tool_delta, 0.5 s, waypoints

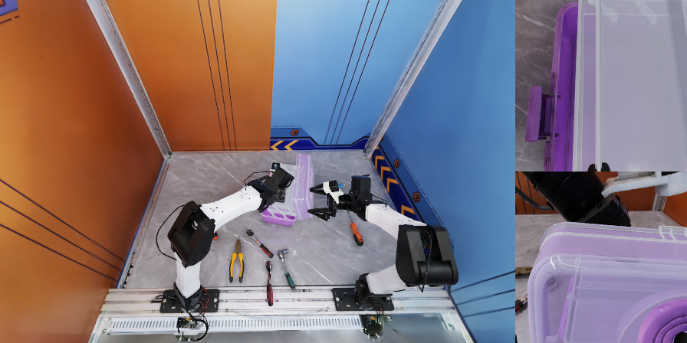R 205 693 449, -97 17 18, 18 -3 98, 93. L 67 729 518, 16 76 63, 98 -4 -20, 2. Camera 873, 0 76 65, 100 1 0

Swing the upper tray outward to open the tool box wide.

R515516451494457508499 L508523492499500502498
